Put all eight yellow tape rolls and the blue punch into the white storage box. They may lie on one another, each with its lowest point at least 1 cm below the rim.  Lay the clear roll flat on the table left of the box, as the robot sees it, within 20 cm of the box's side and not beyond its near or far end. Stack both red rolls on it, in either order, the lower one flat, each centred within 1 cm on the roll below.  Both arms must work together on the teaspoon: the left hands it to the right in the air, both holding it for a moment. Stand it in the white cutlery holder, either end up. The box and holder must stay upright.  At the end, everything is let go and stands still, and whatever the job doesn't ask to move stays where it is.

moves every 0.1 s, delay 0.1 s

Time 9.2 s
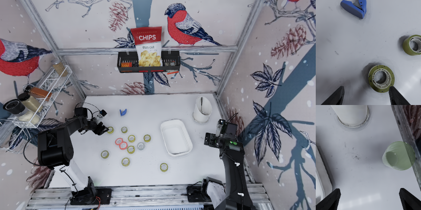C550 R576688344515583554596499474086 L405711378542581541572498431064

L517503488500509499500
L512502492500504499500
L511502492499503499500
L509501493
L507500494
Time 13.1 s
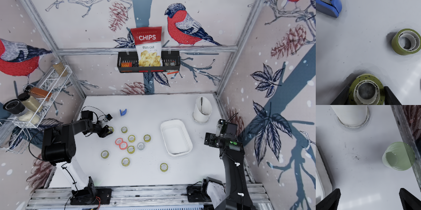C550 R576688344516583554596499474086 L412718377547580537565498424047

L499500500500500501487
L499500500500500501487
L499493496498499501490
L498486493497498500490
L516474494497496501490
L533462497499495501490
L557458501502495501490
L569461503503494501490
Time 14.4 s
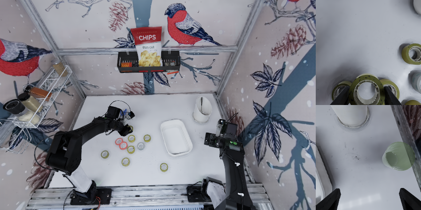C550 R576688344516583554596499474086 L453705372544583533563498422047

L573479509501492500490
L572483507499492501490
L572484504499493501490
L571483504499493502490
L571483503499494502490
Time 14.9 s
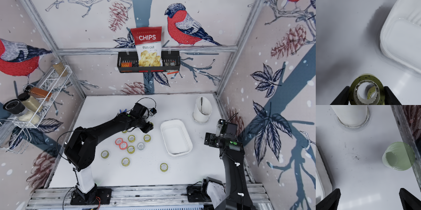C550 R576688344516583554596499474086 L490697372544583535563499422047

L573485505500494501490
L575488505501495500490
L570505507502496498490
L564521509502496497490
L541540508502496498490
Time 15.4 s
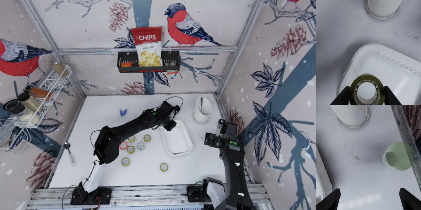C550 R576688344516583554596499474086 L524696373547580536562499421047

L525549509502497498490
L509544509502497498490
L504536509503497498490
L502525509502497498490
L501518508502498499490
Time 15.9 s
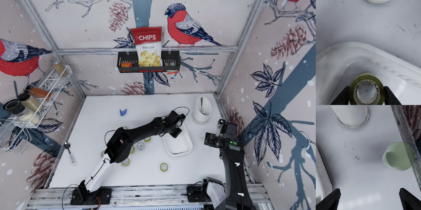C550 R576688344516583554596499474086 L528715372544583534563499422047

L501509509502498498490
L500504508502498498490
L500502508502498499490
L501501508502498499490
L501500508502498499490
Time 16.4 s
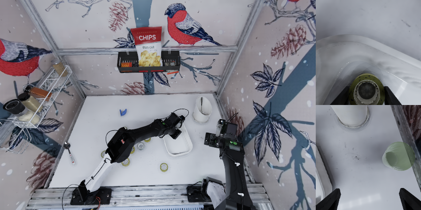C550 R576688344516583554596499474085 L528717372544583535563499422047

L500500508502498499490
L501500507
L502499505
L501499503
L501498502
L501499501
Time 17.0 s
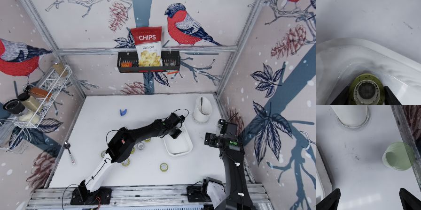C550 R576688344516583554596499474085 L529718373545582536564500423047

hold
hold
hold
hold
L500498500500500500514
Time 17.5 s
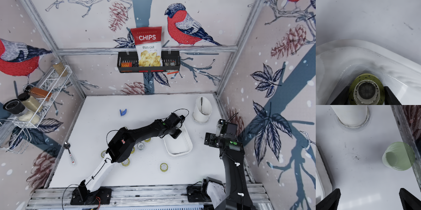C550 R576688344516583554596499474085 L529718373545582537564500423047

L500498500500500500508
L495493497498499502505
L490490494496498505500
L484467496496494505500
L480446499496489505500
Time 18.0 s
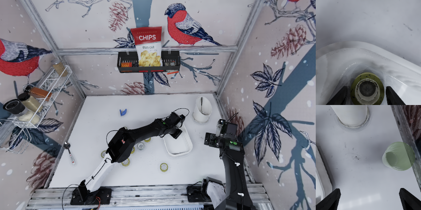C550 R576688344516583554596499474085 L528715373542583536565500424055

L466434510498485501500
L452427520500481499500
L430445528499477499500
L418460535500474499500
L410481533498472500500
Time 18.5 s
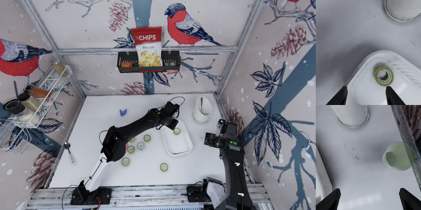C550 R576688344516583554596499474085 L513696383534583545581498441055

L410494528496472501500
L415498526497471501500
L417495526498471500500
L418491526498471500500
L417489526499472500500
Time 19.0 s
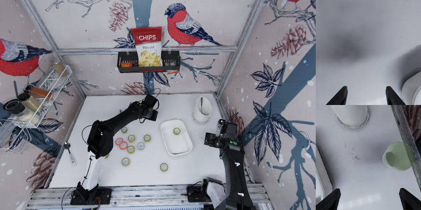C550 R576688344516583554596499474085 L479699396513587548597499475055

L416490525498472501500
L415492522497473502500
L417493523497476501500
L419495526498477501500
L425507528498481501500
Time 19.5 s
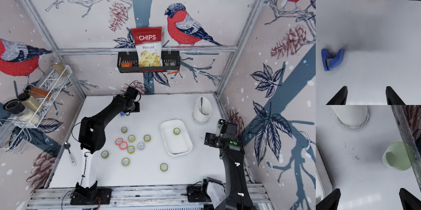C550 R576688344516583554596499474085 L449697408498587549600498507055

L430520526496483502500
L448532519495489502500
L463535514496493501500
L481530505496496501500
L491522502
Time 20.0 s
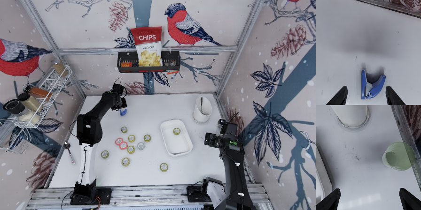C550 R576688344516583554596499474085 L423707419487588545596499528055

L499511500
L500505499
L500505496
L499506495
L499506494497500501500
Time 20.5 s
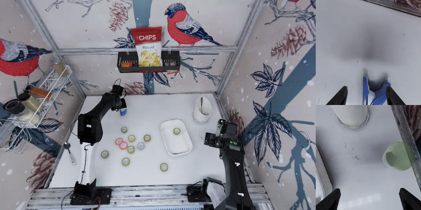C550 R576688344516583554596499474085 L423708421487588547596499528055

L499507493497500501500
L499506494497500501500
L499505494
L499502497
L500501497
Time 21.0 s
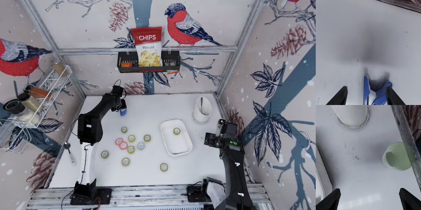C550 R576688344516583554596499474085 L423709420487588545596500529055

L500501497
L500501498
hold
hold
hold
hold
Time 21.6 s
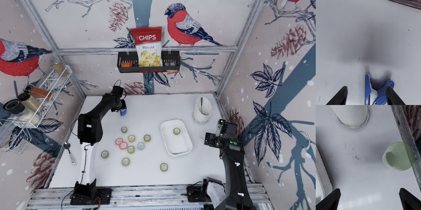C550 R576688344516583554596499474085 L423710419486589544596500529055

hold
L500499501501501500468
L500499501501500500468
L500499501500500500482
L500498502
L500498502
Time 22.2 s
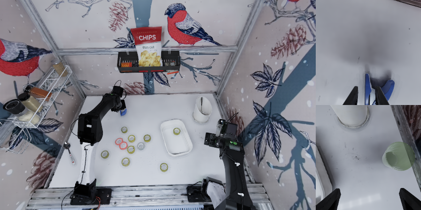C550 R576688344516583554596499474085 L423710419486589544596501529023

L500498502
L500504504502499500500
L500511507503497499500
L500520508503498499500
L499529507
L499530503499499500500
L498525501
L498514501
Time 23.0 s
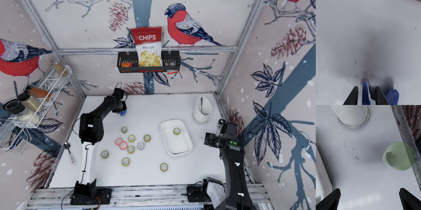C550 R576688344516583554596499474085 L423718420486589544596500529023

L498506501
L498503502
L498504501
L498504500
L498504500
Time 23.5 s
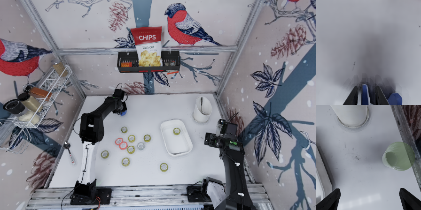C550 R576688344516583554596499474085 L423718421486588545596500529023

L498504500
L499503500
L499502500
L500502499
hold
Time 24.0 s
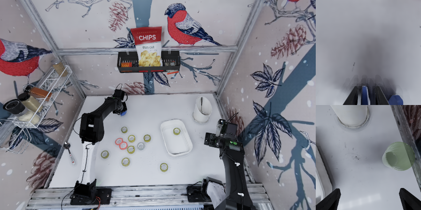C550 R576688344516583554596499474085 L423719421486588545595500530023

hold
hold
hold
L500501499498500500477
L500501499498500500477
L500501499499500500491
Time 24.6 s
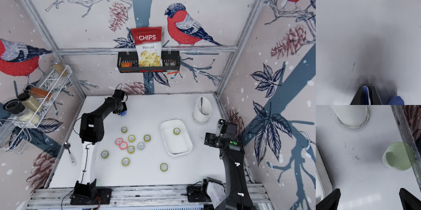C550 R576688344516583554596499474085 L423719421486588545595500530009

L500500499499500500491
L500500499499500500491
L501493495498500500491
L501486491497501500491
L513468483498506500491
L524449476500510500491
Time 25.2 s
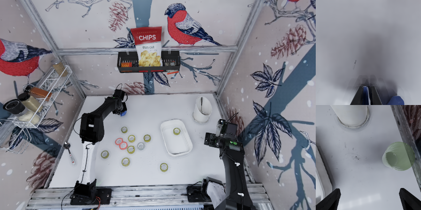C550 R576688344516583554596499474085 L423719419486589543595501530009

L545440466502517499491
L563433462506522498491
L575441459507527497491
L577454457506529496491
L575467456504531497491
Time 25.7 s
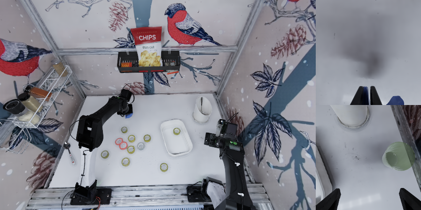C550 R576688344516583554596499474085 L445705402495590542600503505009

L572472457504532496491
L572471458505534496491
L573467457505535495491
L574465457506535494491
L573465455505535494491
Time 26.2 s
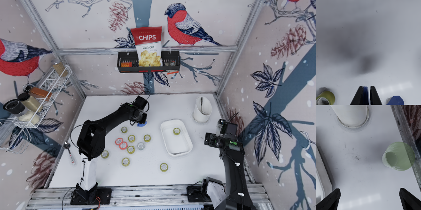C550 R576688344516583554596499474085 L473702384512592538594502465009

L571468453504535494491
L570468452503535495491
L571466453503534494491
L573464455503534494491
L576473456503532494491
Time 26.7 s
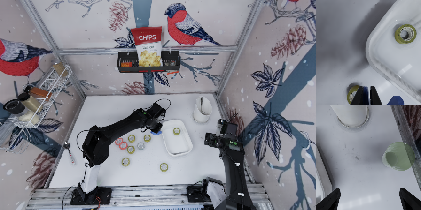C550 R576688344516583554596499474085 L500695365530590531571501430009

L576486456502531495491
L570508460502528495491
L565522465502526494491
L546535477502521493491
L534539489503518492491
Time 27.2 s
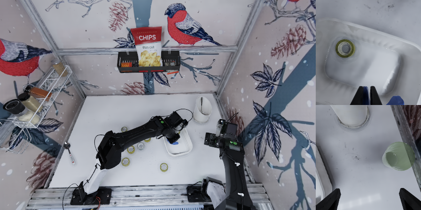C550 R576688344516583554596499474085 L525703349538591519544500410009

L520534497503513492491
L513530500503509494491
L510519501502506494491
L508511501501504495491
L508501501501503494491
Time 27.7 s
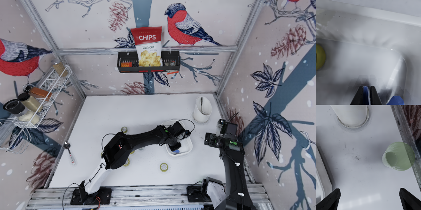C550 R576688344516583554596499474085 L527718347539591515536500407009

L509495501501503494491
L508494501501503494491
L507494500501503495491
L506494500500503495491
L506494500500503496491
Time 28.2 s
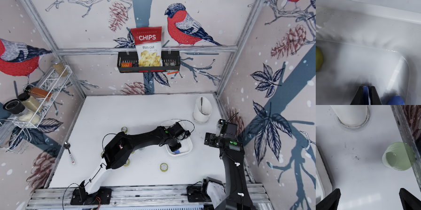C550 R576688344516583554596499474085 L528719347540590516536500407009

L505494499500502496491
L503494500500502497491
L502495501
L501495500
L500495500
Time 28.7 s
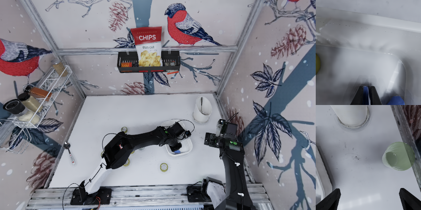C550 R576688344516583554596499474085 L529719347543589514533499406009

L500495500
L500495500
L500496500
L500496500
L500496500
L500496500
L500496500
L500496500
L500496501
L500497501
L500498500
hold
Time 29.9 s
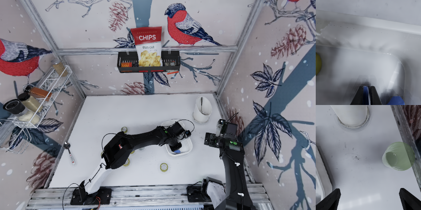C550 R576688344516583554596499474085 L529718347544589514533499406009

hold
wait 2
L500499500500499500540
L500499501500499500540
L496493498499499502539
L493489496498500504512
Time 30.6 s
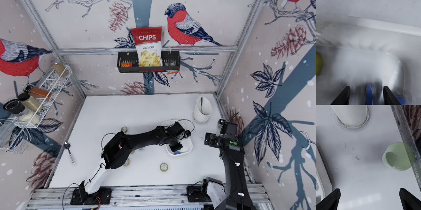C550 R576688344516583554596499474085 L529717347544589514533499406049

L490466498499499503506
L491444501500499500500
L480432511503499495500
L469431519505499492500
L447457525504499493500
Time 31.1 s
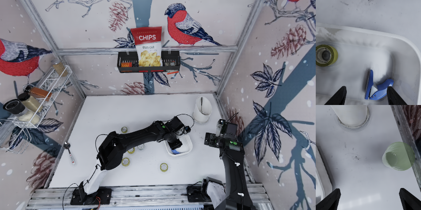C550 R576688344516583554596499474085 L523697348546587517535500406058

L434486526503499494500
L428512523501499497500
L430520522502500496500
L435516523503501494500
L436511523504502493500
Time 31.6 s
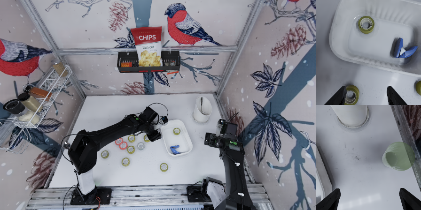C550 R576688344516583554596499474085 L489697357546586520543498410058

L436508525505503492500
L435509523505503493500
L435512522504504494500
L434513521504504495500
L438514520504504495500
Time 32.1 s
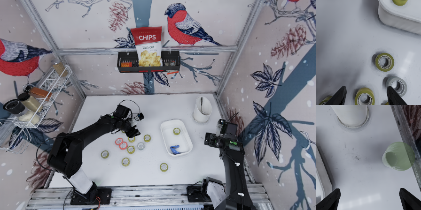C550 R576688344516583554596499474085 L457701367549583526549498413058

L440515519503504496500
L453515517503504496500
L463519515501504497500
L481524509498504498500
L493525506497503498500
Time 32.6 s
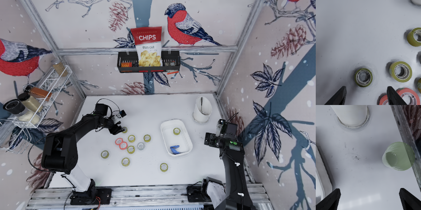C550 R576688344516583554596499474085 L434705374549582531552501415058

L502517505498503498500
L505511504499503497500
L504510503499502497500
L504510503499502497500
L504511502498502498500
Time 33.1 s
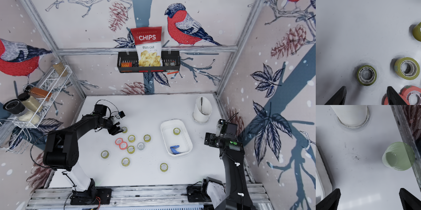C550 R576688344516583554596499474085 L434706375549581531551501414058

L504511501498502498500
L503510501498502498500
L502505501
L501501502
L500499502
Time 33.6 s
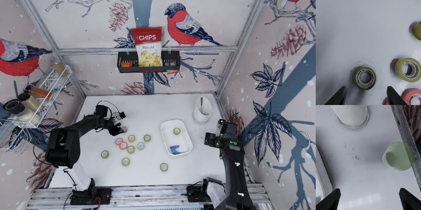C550 R576688344516583554596499474085 L435709375552581528550498413058

hold
hold
hold
L501505506501499500500
L501512511503499500500
L504520510
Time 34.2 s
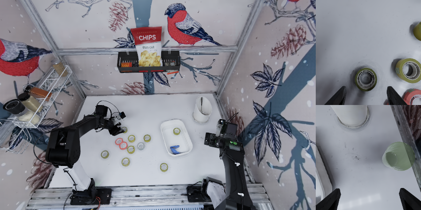C550 R576688344516583554596499474085 L435710376552581528549499413058

L506525507
L506523500499499500500
L504521495496499500500
L504513494496499501500
L502513492496499502500
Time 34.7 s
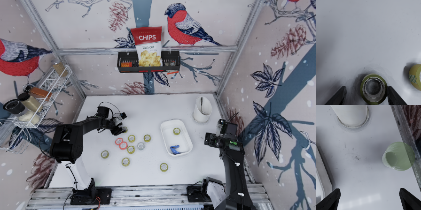C550 R576688344516583554596499474085 L436715379553579531549501413058

L501513492496499502500
L501513492496499502500
L501513492496499502500
L501513491496499503500
L500513491496499503500
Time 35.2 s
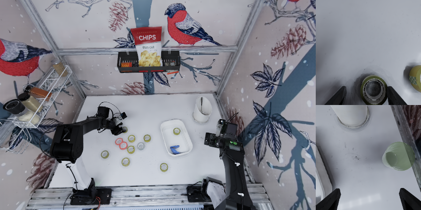C550 R576688344516583554596499474085 L436715380554578531550501413058

L499512491495499503500
L498512491495499503500
L498512490495499503500
L498512490495499503500
L497500489495500503500
L495488487494500503500
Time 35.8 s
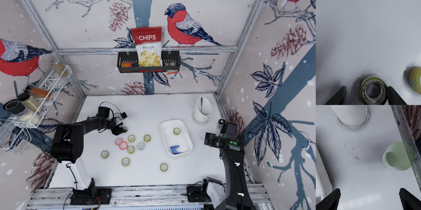C550 R576688344516583554596499474085 L437715380554578532550501413058

L494484486495500503500
L492481486497500503500
L493480491
L496478498503500501500
L497480500504500501500
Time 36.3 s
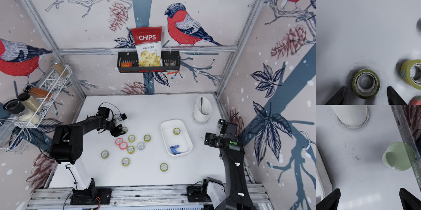C550 R576688344516583554596499474085 L436715375552582526550495414058

L498483501504500500500
L497483502504500500500
L498482502504500500500
L499484502504501500500
L500490502503501500500
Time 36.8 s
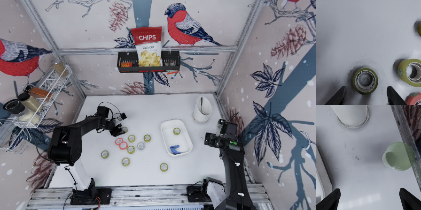C550 R576688344516583554596499474085 L436712375552581527550497414058

L499496501
hold
hold
hold
L500499502
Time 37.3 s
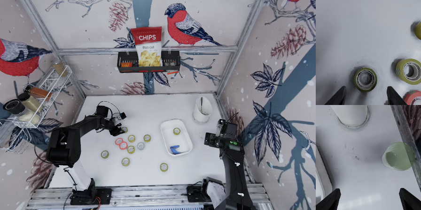C550 R576688344516583554596499474085 L436711375552581528550498413058

L500499502
L500499502
L500499502
L500499502
L500499502
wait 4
L501506504501499500500
L503511508502499500500
L505519508
L506527506
L506529500497500500500
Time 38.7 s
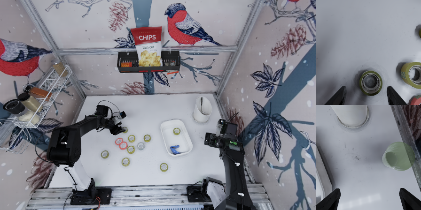C550 R576688344516583554596499474085 L436712379552580532550502414058

L504527494495500500500
L504521492496500500500
L504516492497500500500
L504514492497500500500
L504514493496500500500
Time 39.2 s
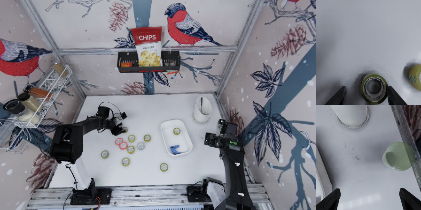C550 R576688344516583554596499474085 L436715379552580531551501414058

L504514492496500501500
L504514492496500501500
L503513492496500501500
L501513492496500501500
L500513492496500501500
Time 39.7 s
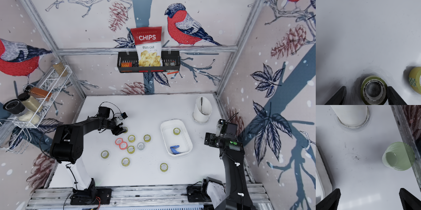C550 R576688344516583554596499474085 L437715379552579532551501414058

L499512492496500501500
L499512491495500502500
L498512491495500502500
L498512491495500502500
L497502490495500502500
L496491488494500502500
L495489488495500502500
